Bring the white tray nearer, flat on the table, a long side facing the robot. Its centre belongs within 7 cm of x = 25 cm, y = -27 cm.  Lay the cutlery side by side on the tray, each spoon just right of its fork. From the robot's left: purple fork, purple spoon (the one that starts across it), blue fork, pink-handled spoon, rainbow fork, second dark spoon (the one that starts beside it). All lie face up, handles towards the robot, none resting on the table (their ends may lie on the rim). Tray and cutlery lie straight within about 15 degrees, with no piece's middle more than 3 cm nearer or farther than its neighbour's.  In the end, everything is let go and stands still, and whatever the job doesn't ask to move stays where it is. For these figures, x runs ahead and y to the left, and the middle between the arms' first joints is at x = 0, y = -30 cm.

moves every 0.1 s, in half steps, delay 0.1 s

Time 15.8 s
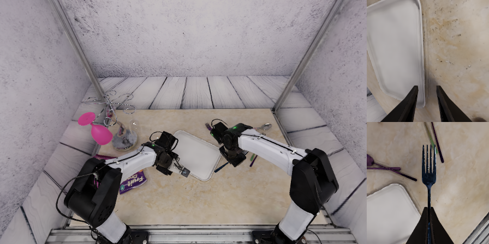C549 R557675342526595516552499415004 L487688339532593519451533419033

L501510492490506498500
L501510492490504498500
L501510492490504498500
L501510492492502499500
L499506493
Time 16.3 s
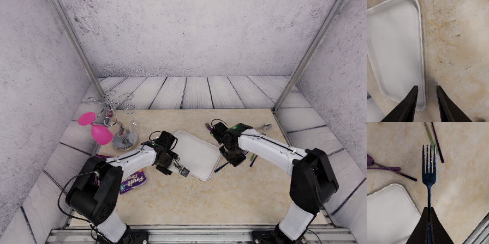C549 R557675342526595516552499415004 L487689339533593517450532420033

hold
hold
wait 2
L513512512505498493500
L525524523507496486500
L528536523507498489500
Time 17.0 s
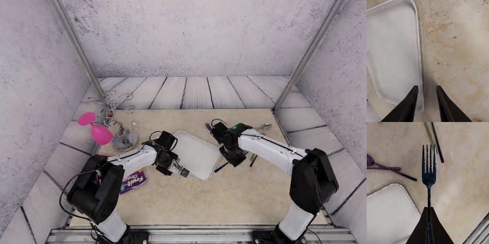C549 R557675342526595516552499415004 L489690340535592515450532420033

L526546518503496492500
L521542509
L520534504
L514522501
L513516497
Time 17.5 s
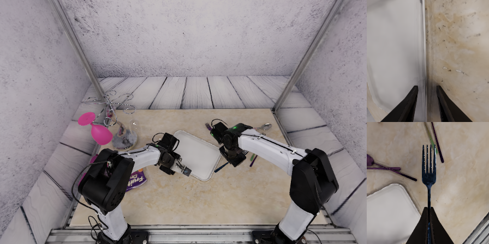C549 R557675342526595516552499415004 L491697343537591517452534419033

L510512494
L508512491
L507514489
L505514488
L505514488498500501491
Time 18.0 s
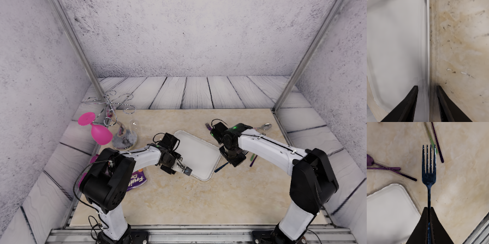C549 R557675342526595516552499415004 L492697344538591518453536419033

L505514490498500501491
L503508497500500500487
L500504500500500500492
hold
hold
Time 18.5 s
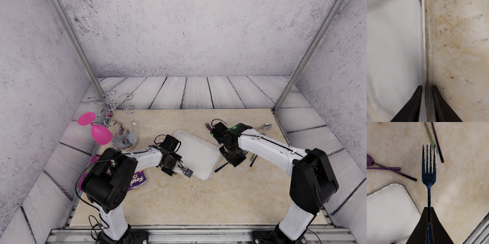C549 R557675342526595516552499415004 L493699342538591517452535419017

hold
hold
L498502501500500500482
L498500501500500500482
hold
L496502495
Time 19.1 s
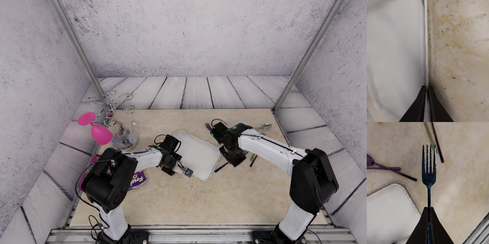C549 R557675342526595516552499415004 L493699343538591518452536420003

L496502495
L497502497
L499488496
L500474497
L499446498
L499420498
L499424498
L502436506506500498497
L509448516512500495497
L512452524515500493497
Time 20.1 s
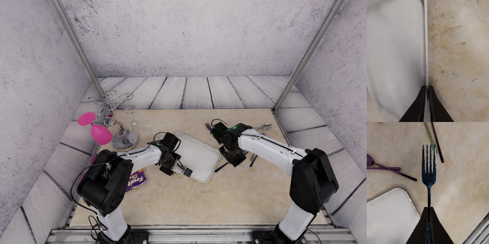C549 R557675342526595516552499415004 L491694339535593511451528417004

L512452526515500493497
L513452528515500493497
L513456528515500493497
L515464530516500491497
L511476522513500494497
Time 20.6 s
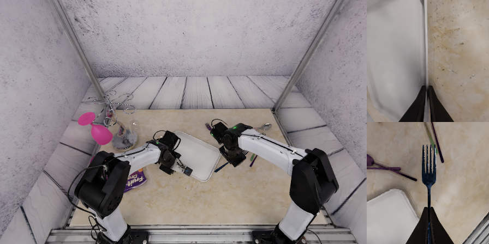C549 R557675342526595516552499415004 L492690340536592513451531418004

L507490515507500496497
L506498510
L504500507
L504502507
L501502504
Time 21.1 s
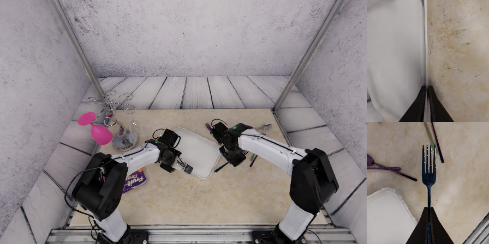C549 R557675342526595516552499415004 L493688342538591516452534419004

hold
L500504500
L500504500
L500504500
L499504498
L499506498
L499506498
L499506498
L499506498
L499506498
L499504498
hold
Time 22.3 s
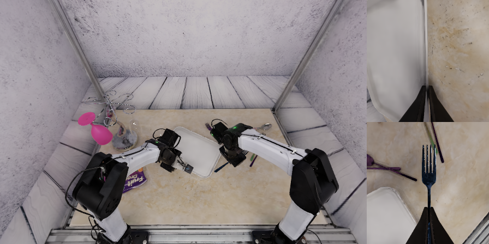C549 R557675342526595516552499415004 L493688342538591517452535419004

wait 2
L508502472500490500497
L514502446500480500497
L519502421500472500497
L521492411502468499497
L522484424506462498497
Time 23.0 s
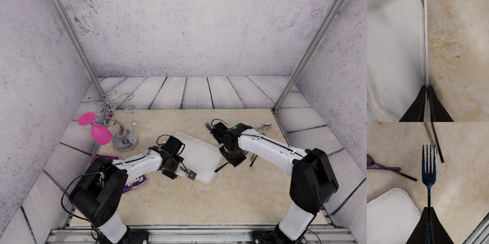C549 R557675342526595516552499415004 L496691331534592517457531415003

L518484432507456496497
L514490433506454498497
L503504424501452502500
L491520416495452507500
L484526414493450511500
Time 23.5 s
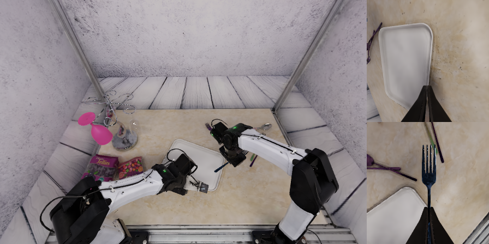C549 R557675342526595516552499415004 L506686316536589529476538411000

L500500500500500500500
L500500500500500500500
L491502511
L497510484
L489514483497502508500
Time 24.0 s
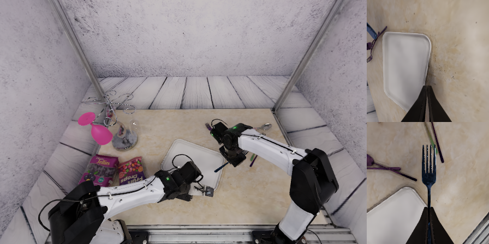C549 R557675342526595516552499415004 L509684314538587531481540411000

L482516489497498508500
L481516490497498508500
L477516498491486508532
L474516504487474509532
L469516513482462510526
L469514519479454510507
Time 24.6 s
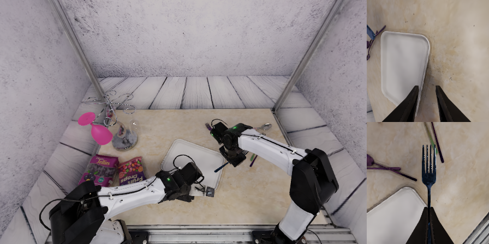C549 R557675342526595516552499415004 L509684314536588530487537408033

L463514524477448510509
L459516522477444510506
L456518519475444511509
L456518516475444511506
L456518519474442512508
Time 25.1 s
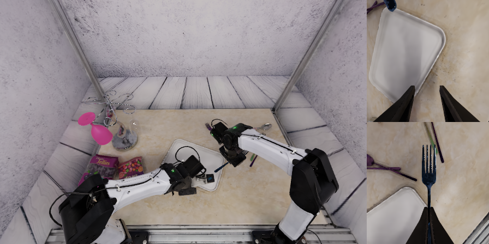C549 R557675342526595516552499415004 L507684320527592529516525404047

L456516519474442512506
L455516518474442512509
L454518513474444512506
L454518511472444511509
L454518511472444511506
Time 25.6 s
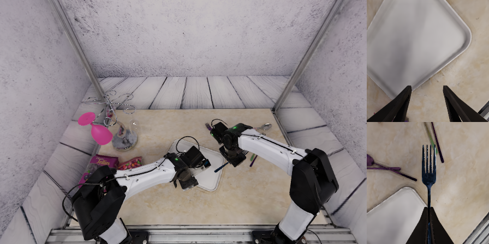C549 R557675342526595516552499415004 L504685326517596524547514413060

L455516509472444511509
L458516507471446509506
L460514505469446510509
L460516503469448510506
L464516494474460509500
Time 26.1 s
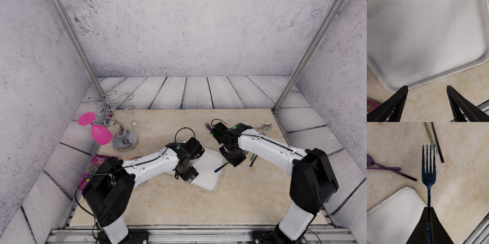C549 R557675342526595516552499415004 L501685333510598517573505432073

L464516489477466510506
L466514487477468510506
L468512493477466510500
L471512493479474510500
L468514490479474510505
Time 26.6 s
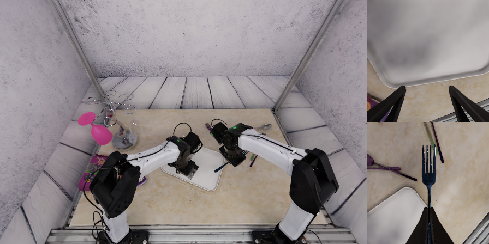C549 R557675342526595516552499415004 L499685335507599512584500446079

L468514490478472508505
L468514490478474508500
L471512488482482510500
L474512482485490510500
L478512477487494509500
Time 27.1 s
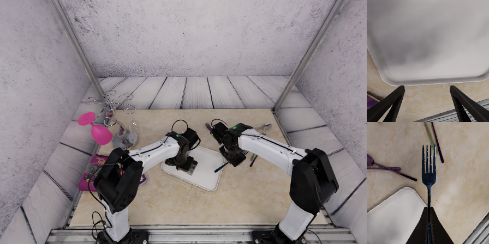C549 R557675342526595516552499415004 L497686338506600507591497458083

L479512478487496509500
L477512480488498508500
L481510484491498508500
L485508489494498505500
L491506492
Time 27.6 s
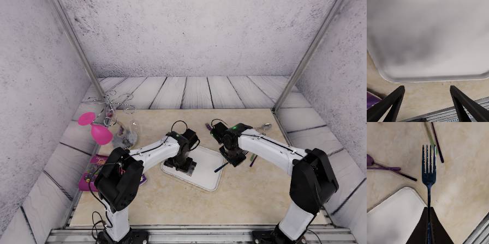C549 R557675342526595516552499415004 L495686336503600503591498459083

L493504495
L496504498
L496504498
L497504500
L499504498
hold
L504530507503502503500
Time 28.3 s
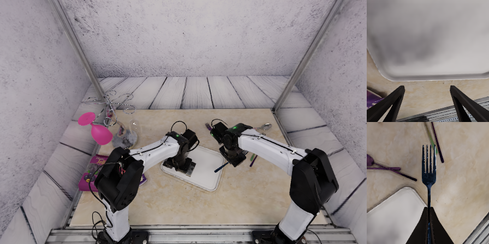C549 R557675342526595516552499415004 L494687335502600502592498460083

L509556516507502505500
L510564518508502503500
L513554518508502501500
L511532517512502498500
L512522514512502495500
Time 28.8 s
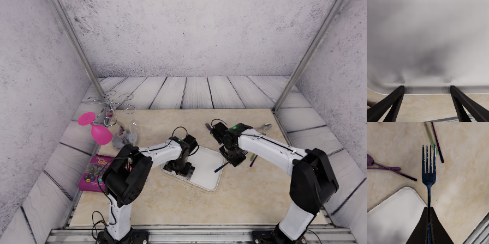C549 R557675342526595516552499415004 L494698335500600500592500460083

L506514500510502497500
L503504492509502498500
L506500482507496499500
L507500468504490499500
L506500455502484499500
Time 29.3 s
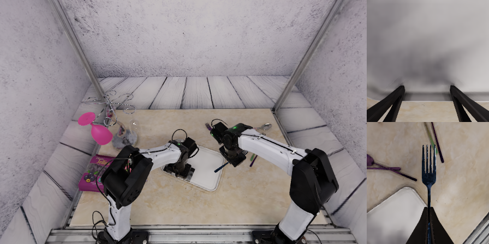C549 R557675342526595516552499415004 L493699334500600505592502462083

L509500445500482500500
L510500441498480501500
L509500440497478500500
L507500441497478500500
L505500441496478501500
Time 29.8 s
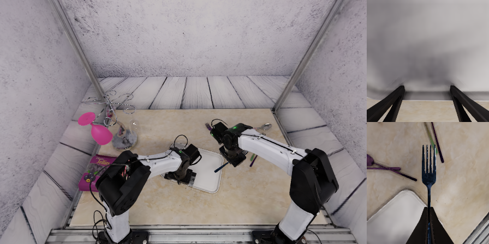C549 R557675342526595516552499415004 L495699327500600507596502471083

L506500439496478501500
L506500439496476501500
L505500438496476501500
L504500436496476501500
L504502436496476501500
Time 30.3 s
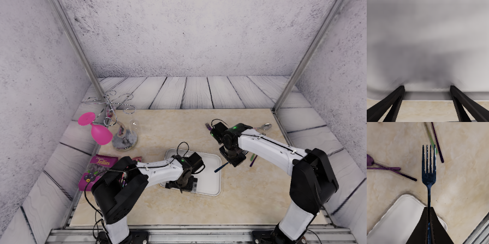C549 R557675342526595516552499415004 L497699318499600507599502486083

L503502439496478501500
L501500452496484501500
L499500456496486501500
L498500457494488500500
L496500456494488500500
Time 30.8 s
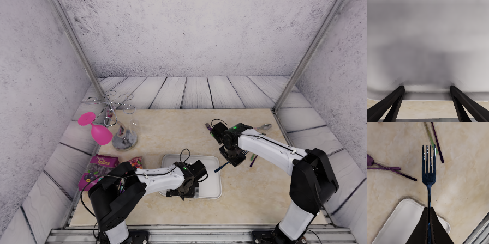C549 R557675342526595516552499415004 L498699312499600508600502496083

L497500460494490500500
L499500462494494500500
L499500462493496501500
L497500460493498501500
L497500460493500501500
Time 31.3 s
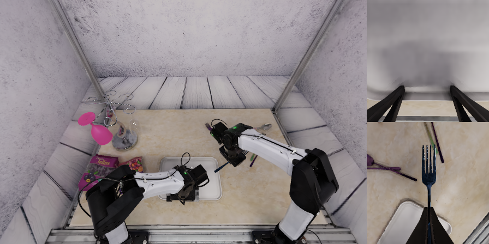C549 R557675342526595516552499415004 L498699308498600509600502500083

L496500464493500501500
L497500469493502501500
L495500473493502501500
L496500474493502501500
L496500474493502501500
L496500474493502501500
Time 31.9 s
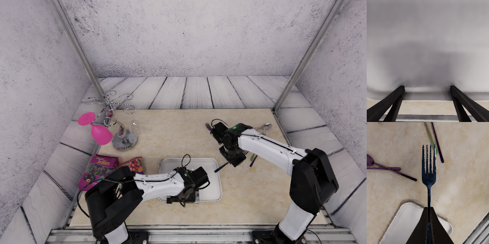C549 R557675342526595516552499415004 L498699307498600509600502501083

L496500477493502501500
L496500480493502501500
L496500480493502501500
L497496490494502500500
L498492501494502500500
L499470508
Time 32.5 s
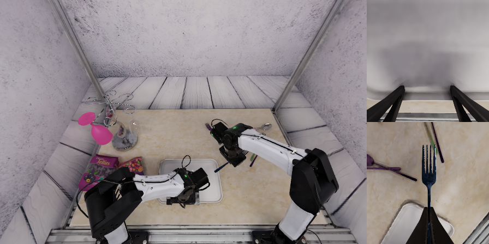C549 R557675342526595516552499415004 L498699305498600507600501501083

L500448513
L497420518
L494400524506502498500
L491400523507502496500
R475502495500488500497 L467416526519514492500
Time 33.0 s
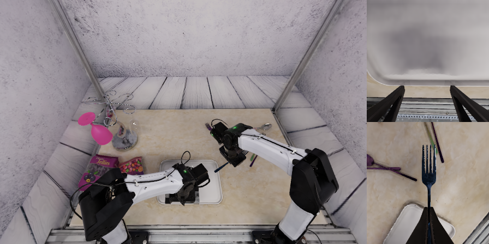C549 R557675342526595516552499415004 L497689304498600502600502500083

R450506490500474500497 L442432528529526488500
R426510487500462500497 L421446531536534487500
R416512491500454500497 L416454540542536485500
R436508499501464502497 L443468544538532489500
R433504502503464503497 L447470548541534489500
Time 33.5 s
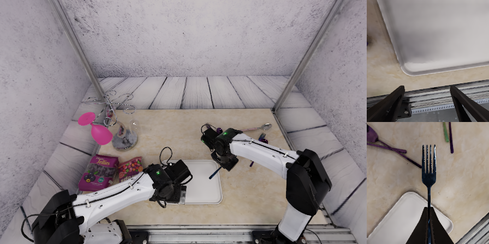C549 R545678338524595519569497428004 L481680304509599513599493486083

R426502503503460503497 L445468550544536486500
R434502503503466503497 L452468546541530489500
R426506500503462503497 L451462544542534485500
R424506497503460503497 L450460546542538485500
R433504502503466503497 L453466540539534487500
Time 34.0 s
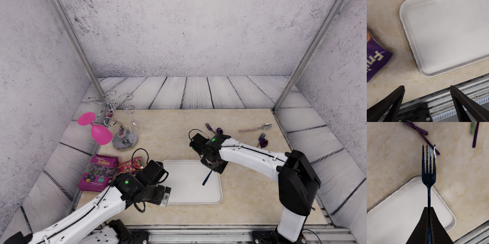C549 R533679336519595524583497444004 L468678306520594526595488471083

R425504498503462503497 L453460537542538488500
R421504499501458504497 L450460534542546488500
R432504500501464504497 L455466533538538489500
R424504497501460504497 L454462529542546491500
R418506494501458504497 L454460526545554491500
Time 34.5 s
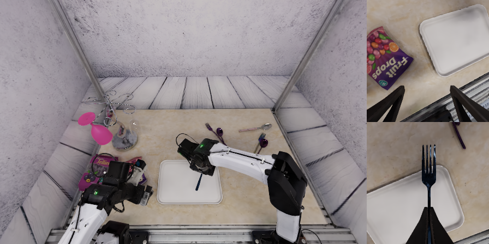C549 R521681334514595528594497465004 L455674310532586539589486457083

R426504497500464506497 L457462524540546492500
R421510494500460506497 L457460524543552492500
R415512493500458506497 L455452525550558491500
R422512495500464506497 L452448530550546494500
R435520495500468506497 L452446530553546497500
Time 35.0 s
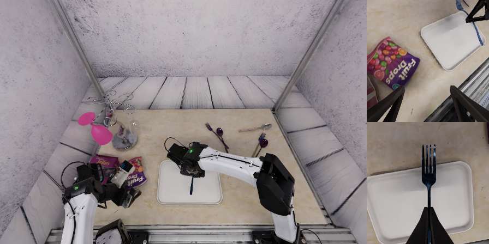C549 R509683332508595530599496485004 L444673311547578542581481445083

R453524498500476506497 L458450525552546500500
R462524501500480506497 L450450524550538500500
R466524503500484506497 L456458522544532502500
R472518501500488506497 L465462517538528504500
R477510501498492507497 L470466515532522504500
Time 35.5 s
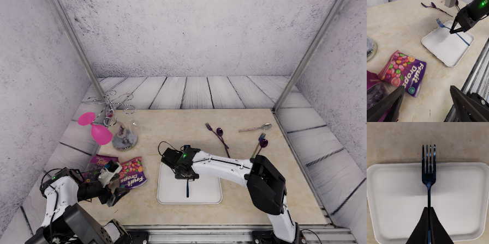C549 R503687331505595531600496498004 L435669313560566544568487427083

R483504501498494507497 L472470513528518502500
R486502502500496506497 L474474512524514503500
R487504500500496506497 L474474512521512503500
R487504500498496504497 L472476511521510503500
R490504501 L472476511520508502500
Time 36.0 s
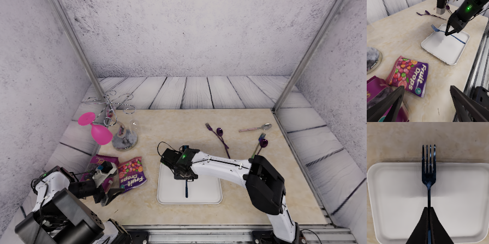C549 R501688331502595531600498500004 L431667314566560544559494420083

R494504500 L477478510517506501500
R496502501 L482480510513504502500
L487482509511502504500
L487484509510500502500
L487484509510500502500
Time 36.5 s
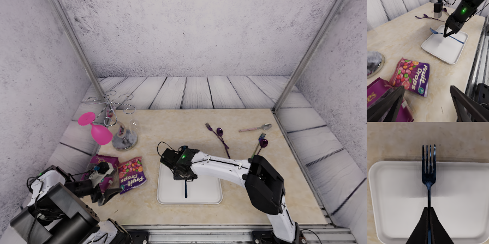C549 R501689331501595530600498501004 L430666314568558544557496418083

L487484509508500503500
L488486508507498502500
L493492504
L498496501
hold
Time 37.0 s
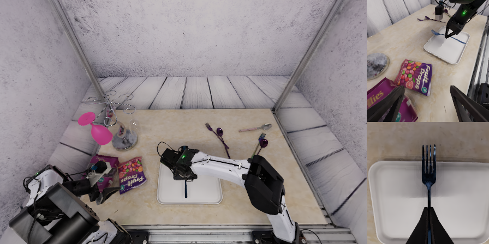C549 R501688331501595530600498501004 L428664315567557547557500418083

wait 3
R496510493501502502497
R492520488501504502497
R495532488
R500540487
R506542492
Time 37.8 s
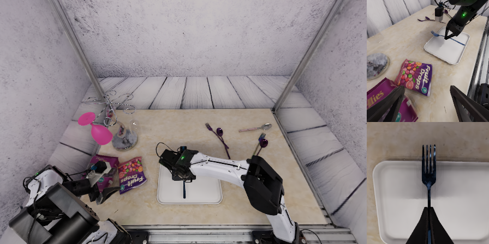C549 R499690330500595530600500502004 L428664315567557547558500418083

R508534494
R507530496
R507528496
R509530495
R509532495
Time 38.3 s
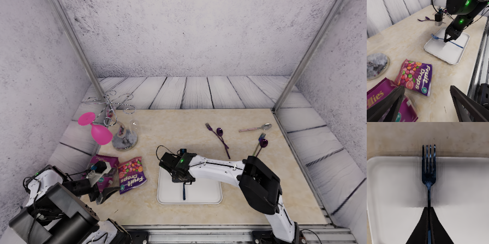C549 R499694330500595531600500501004 L428664315567557547558500418083

R509530495
R509524495
R510518494
R510514494500504497526
R510512494500504497526
